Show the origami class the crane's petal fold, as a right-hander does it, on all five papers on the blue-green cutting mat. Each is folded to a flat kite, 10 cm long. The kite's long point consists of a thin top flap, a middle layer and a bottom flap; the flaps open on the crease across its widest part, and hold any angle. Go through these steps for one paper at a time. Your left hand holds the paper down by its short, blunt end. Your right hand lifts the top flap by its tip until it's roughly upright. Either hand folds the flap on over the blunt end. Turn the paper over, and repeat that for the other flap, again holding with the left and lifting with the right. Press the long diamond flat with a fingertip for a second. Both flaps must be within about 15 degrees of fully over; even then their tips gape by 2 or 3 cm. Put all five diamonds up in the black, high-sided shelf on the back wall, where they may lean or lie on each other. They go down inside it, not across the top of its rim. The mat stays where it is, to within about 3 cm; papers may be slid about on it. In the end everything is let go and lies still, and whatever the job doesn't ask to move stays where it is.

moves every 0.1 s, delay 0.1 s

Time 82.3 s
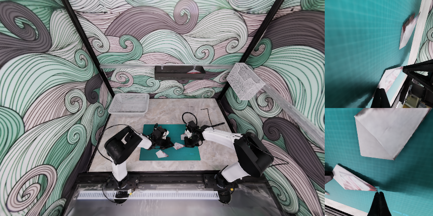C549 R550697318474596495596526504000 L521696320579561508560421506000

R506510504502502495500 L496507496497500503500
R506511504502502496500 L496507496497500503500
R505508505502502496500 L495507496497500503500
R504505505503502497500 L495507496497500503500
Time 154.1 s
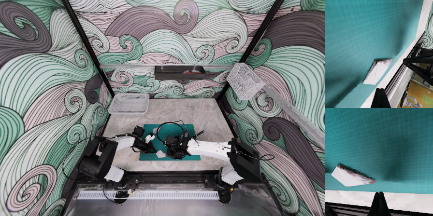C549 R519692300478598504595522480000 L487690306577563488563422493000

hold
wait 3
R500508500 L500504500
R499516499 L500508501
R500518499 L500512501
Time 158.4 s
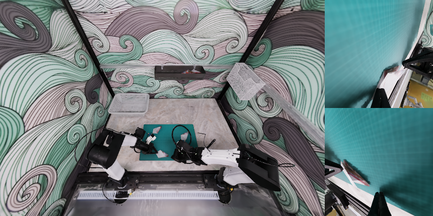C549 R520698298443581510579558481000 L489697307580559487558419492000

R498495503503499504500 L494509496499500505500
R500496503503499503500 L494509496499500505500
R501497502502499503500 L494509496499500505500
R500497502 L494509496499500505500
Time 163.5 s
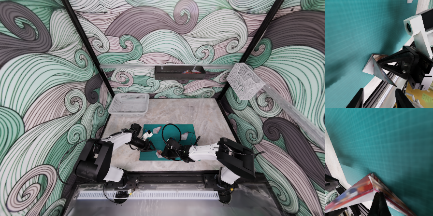C549 R502699303437577512575564485000 L482683307576563486563423493045

R504506499 L497481501
R504506499 L498484501
R504506498 L498486501
R504506498 L498489501
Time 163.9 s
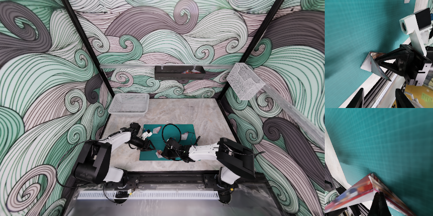C549 R502699303437577512575564485000 L482681307576563486563423493045

R505506499 L499490501
R505506498 L499490502
R505506498 L500490502
R504506498 L500491502
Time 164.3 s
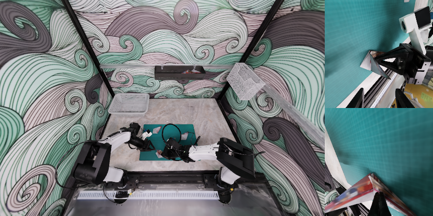C549 R502699303437577512575564485000 L481680307576563486563423493045

R505506498 L500494501
R504506499 L500498500
R504506498
R505506498
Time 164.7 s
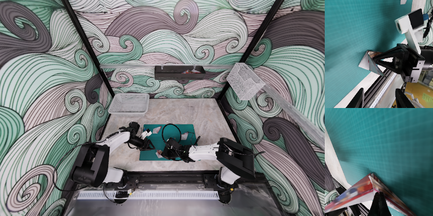C549 R502699303437577512575564485000 L481679307576563487563423492045

R505506498
R504506499 L509505498
R505506498 L517511495
R504506498 L524517493
R504506498 L527521491
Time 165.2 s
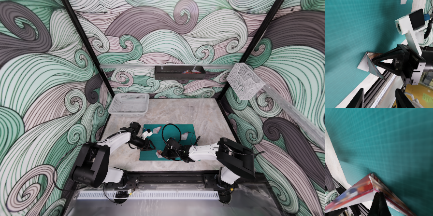C549 R502699303437577512575564485000 L483680307576563486563423492045

R505506498 L511519499499497497500
R505506498 L495518507499496494500
R504506498 L485521509498496492495
R505506498 L483525505498499491495
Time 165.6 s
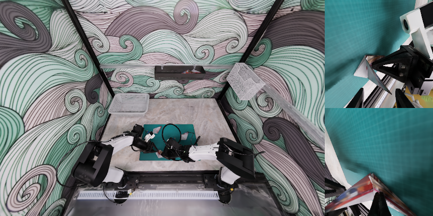C549 R502699303437577512575564485000 L486685306578562487561421494044

R504506498 L489523498499502492490
R505506498 L495520496501503493490
R505506498 L498517495501503493490
R505506498 L499517495501502494490
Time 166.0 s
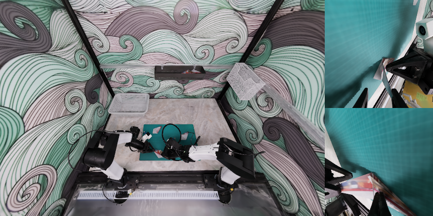C549 R502699303437577512575564485000 L482692308581557487557418496031

R506502498 L501507495498501488490
R507498498 L505496494497501483490
R508494498 L507487495496501478491
R508491498 L509481495495501475494
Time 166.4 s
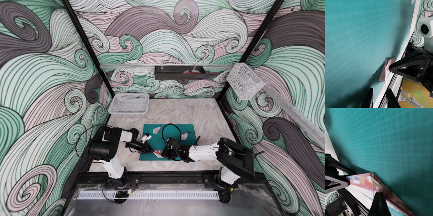C549 R502699303437577512575564485000 L481694308586549486549413496017

R508490498 L507484496496500481500
R506491499 L505489494496500487500
R503491500 L503493493497500493495
R502491500 L502496494496500495495
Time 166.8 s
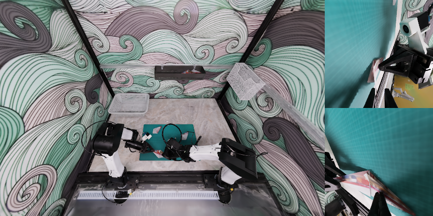C549 R504699302439579511577562484000 L483692308593535485534406496012

R502491500 L502498495496499497495
R501491501 L502499495495499497495
R500492501 L501499495496499498495
R499496501 L502497495496499497500
